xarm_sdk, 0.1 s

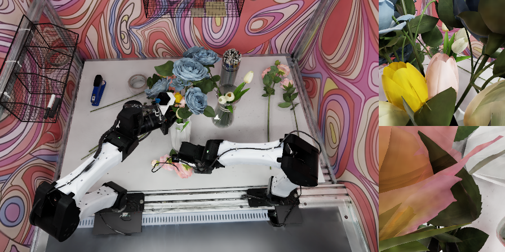R 148 -23 65, 33 7 -94, 94 -9 32, 7. L 262 48 262, 46 -87 -19, -88 -47 5, 9. Camera -157 35 964, 46 -2 -89, -4 -100 0
right.set_servo_cartesian([148.0, -23.2, 64.5, 161.1, -5.4, 86.3])
right.set_gripper_position(66)
left.set_servo_cartesian([262.4, 47.8, 262.1, 165.1, -78.6, -47.0])
left.set_gripper_position(82)

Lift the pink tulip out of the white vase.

right.set_servo_cartesian([154.0, -10.6, 52.5, 160.7, -5.9, 84.3])
right.set_gripper_position(0)
left.set_servo_cartesian([262.4, 47.8, 262.0, 165.4, -78.6, -47.4])
left.set_gripper_position(80)
